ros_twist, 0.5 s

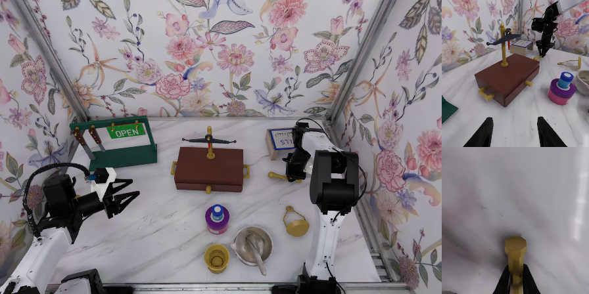R 410 -327 16, 2 4 -100, -98 21 -1, 13. L 264 211 188, 55 -81 -20, -82 -57 4, 48. Camera -144 -53 865, 64 0 -77, -1 -100 0

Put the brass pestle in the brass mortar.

right_twist: {linear: {x: 0.000, y: 0.000, z: 0.000}, angular: {x: 0.00, y: 0.00, z: 0.00}}
right_gripper: {position: 0.000}
left_twist: {linear: {x: 0.014, y: 0.018, z: 0.015}, angular: {x: -0.02, y: 0.00, z: 0.09}}
left_gripper: {position: 0.048}
